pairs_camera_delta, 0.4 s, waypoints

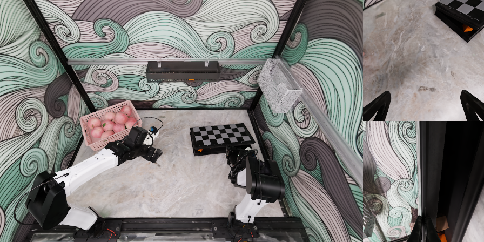R 265 141 958, -10 -52 85, 4 85 53, 4. L -144 140 862, 36 11 93, 82 43 -37, 94. Camera 902, 0 -65 -76

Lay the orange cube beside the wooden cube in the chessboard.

R: position x=+0 y=+28 z=+21 rotation rx=-0.9 ry=-0.4 rz=+0.3 grip=+17 | L: position x=+0 y=+1 z=+0 rotation rx=+0.0 ry=-0.3 rz=+0.2 grip=+1
